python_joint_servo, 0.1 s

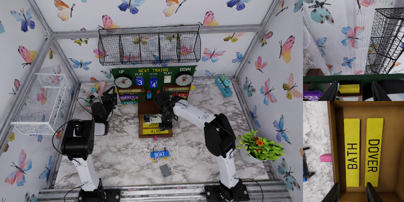R joints 37 123 100 -59 -10 -52, 336 -15 73, -1 23 -97, 100 -1 -1, 42. L joints -2 115 49 68 14 -90, 519 249 179, 96 -28 3, -3 0 100, 51. Camera -89 36 945, 57 0 -82, -3 -100 -2
right.servo_j([0.644, 2.146, 1.745, -1.036, -0.173, -0.906])
right.gripper.move(0.042)
left.servo_j([-0.030, 2.009, 0.863, 1.181, 0.252, -1.574])
left.gripper.move(0.051)

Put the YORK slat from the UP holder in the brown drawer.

left.servo_j([-0.036, 2.012, 0.866, 1.150, 0.240, -1.574])
